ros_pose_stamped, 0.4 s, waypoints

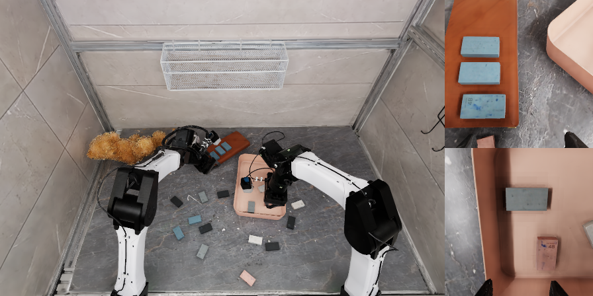R 322 -107 88, 1 13 -99, 99 -15 -1, 44. L 512 97 73, 42 -59 -69, -79 -61 4, 65. Camera -122 55 885, 65 0 -76, -1 -100 -1
right_pose: {position: {x: 0.3216, y: -0.1072, z: 0.0882}, orientation: {x: -0.757, y: -0.650, z: -0.047, w: 0.048}}
right_gripper: {position: 0.0435}
left_pose: {position: {x: 0.5120, y: 0.0969, z: 0.0728}, orientation: {x: 0.828, y: -0.400, z: 0.345, w: 0.190}}
left_gripper: {position: 0.0646}

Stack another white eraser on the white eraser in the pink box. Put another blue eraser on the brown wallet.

right_pose: {position: {x: 0.2453, y: -0.0710, z: 0.0952}, orientation: {x: -0.775, y: -0.632, z: -0.016, w: 0.009}}
right_gripper: {position: 0.0445}
left_pose: {position: {x: 0.3660, y: 0.1664, z: 0.0746}, orientation: {x: 0.796, y: -0.436, z: 0.367, w: 0.202}}
